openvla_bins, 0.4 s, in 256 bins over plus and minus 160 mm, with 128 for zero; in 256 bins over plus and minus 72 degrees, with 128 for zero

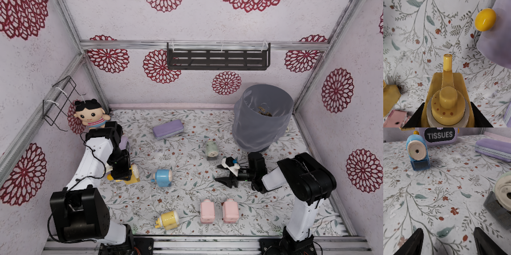R 127 213 921, -90 4 43, 26 -73 63, 64. L -262 184 803, 8 63 77, -29 -72 63, 47. Camera 879, 0 -65 -76

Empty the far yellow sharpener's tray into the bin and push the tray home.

128 128 128 128 128 128 181 166 115 136 130 133 135 103
